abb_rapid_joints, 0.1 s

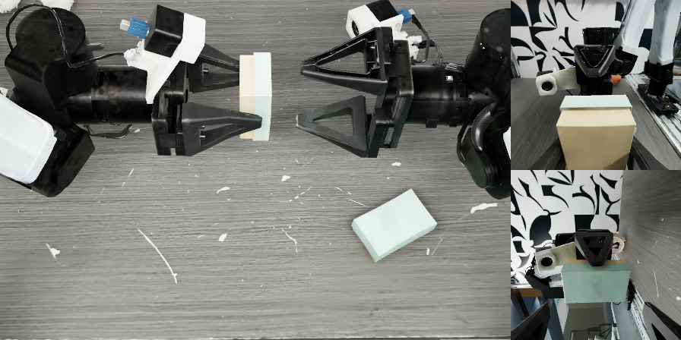R joints 18 99 26 70 -70 89, 254 -52 169, 2 100 -3, -2 -3 -100, 91. L joints -26 103 30 76 63 -3, 251 11 169, 0 -100 -1, -100 0 2, 50. Camera -122 14 733, 46 -2 -89, 0 -100 2
T_ROB_R: MoveAbsJ [18.2,99.4,26.0,70.2,-70.3,88.8], vmax, fine, tool0;
T_ROB_R: g_MoveTo 90.6;
T_ROB_L: MoveAbsJ [-25.7,102.8,29.9,75.6,63.4,-2.8], vmax, fine, tool0;
T_ROB_L: g_MoveTo 50.2;

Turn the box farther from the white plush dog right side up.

T_ROB_R: MoveAbsJ [18.5,99.9,25.8,73.9,-71.1,91.2], vmax, fine, tool0;
T_ROB_L: g_MoveTo 46.8;
